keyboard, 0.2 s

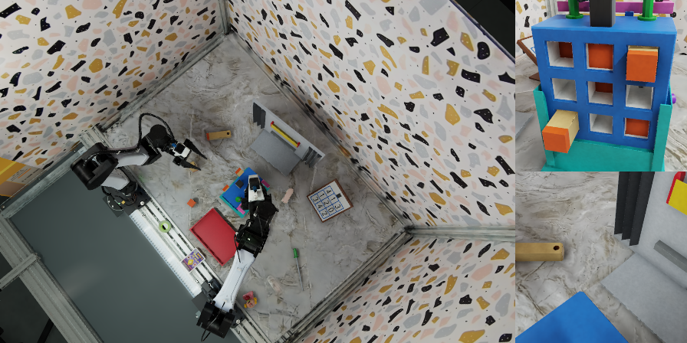R -10 1264 160, -10 47 88, 99 -1 12, 28. L -209 1334 243, 87 4 -49, -49 0 -87, 43. Camera 1508, 0 99 16, 100 0 0

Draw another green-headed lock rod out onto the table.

R> x28
